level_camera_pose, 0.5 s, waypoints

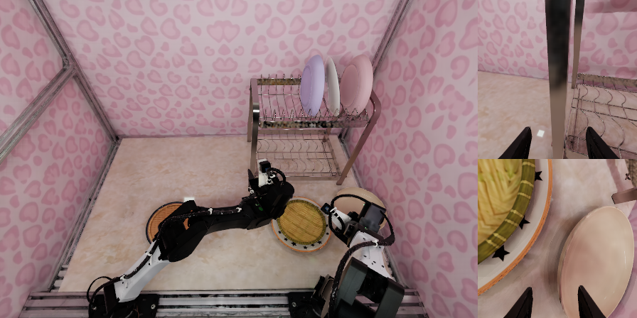R 381 824 378, 16 81 57, 64 -52 57, 43. L 63 715 542, -27 9 96, 96 0 27, 56. Camera 873, 0 77 64, 100 1 0
R595706344516581557564448557043 L516679386473509596596500527056

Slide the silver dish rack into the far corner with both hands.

R601712350518578560563444553028 L516679386474509596596500526057
